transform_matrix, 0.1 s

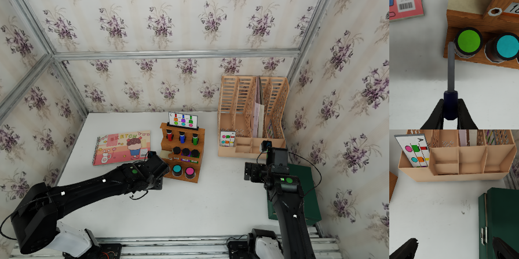R 251 -333 177, 62 -6 -78, -10 -100 -1, 88. L 258 93 88, 46 -3 -89, -7 -100 0, 15. Camera -127 -76 873, 65 -1 -76, -2 -100 0
right matrix: 0.777 -0.099 0.621 0.251 -0.080 -0.995 -0.058 -0.333 0.624 -0.005 -0.782 0.177; gripper: 0.088
left matrix: 0.887 -0.066 0.458 0.258 -0.059 -0.998 -0.029 0.093 0.458 -0.002 -0.889 0.088; gripper: 0.015

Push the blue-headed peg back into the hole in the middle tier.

right matrix: 0.778 -0.099 0.621 0.251 -0.080 -0.995 -0.058 -0.333 0.624 -0.005 -0.782 0.177; gripper: 0.089
left matrix: 0.827 -0.228 0.514 0.267 -0.191 -0.974 -0.124 0.050 0.529 0.005 -0.849 0.090; gripper: 0.000
